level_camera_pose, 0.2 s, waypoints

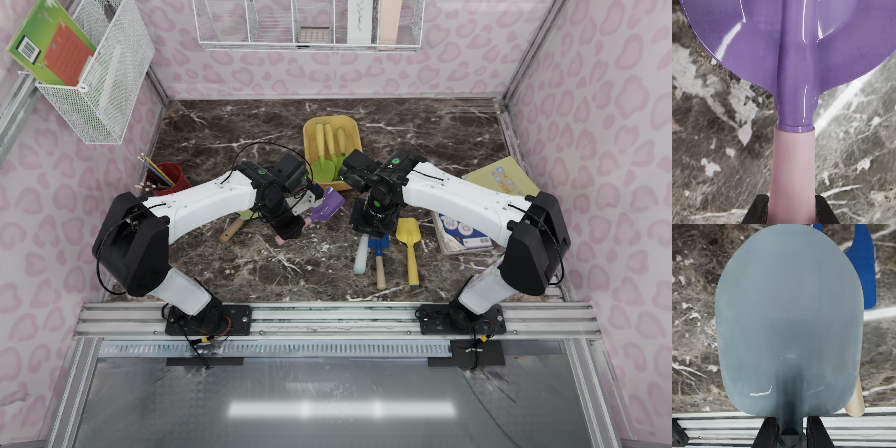R 66 747 359, -15 99 -1, 96 15 -24, 18. L -114 803 392, 19 98 3, 63 -9 -77, 23. Camera 877, -1 89 46, 100 1 0
R516687340485599499596515476018 L472701348519598503563491423023

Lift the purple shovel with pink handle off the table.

R517687340485599499596515476000 L467692342538592500566473430000
